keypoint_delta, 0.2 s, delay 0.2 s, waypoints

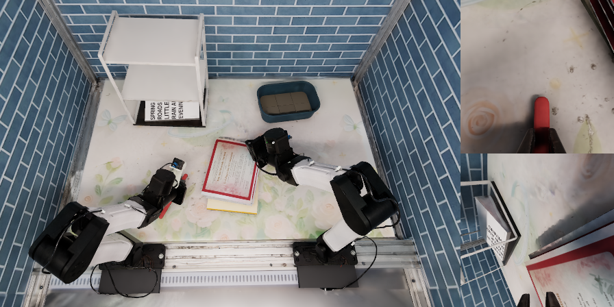R 83 868 490, -50 58 64, 34 82 -46, 13. L -160 941 373, 28 71 65, 92 0 -40, 12. Camera 963, 2 89 46, 100 -2 0

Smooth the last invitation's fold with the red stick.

R561479488445482460471513457 L500515498495485516517486506
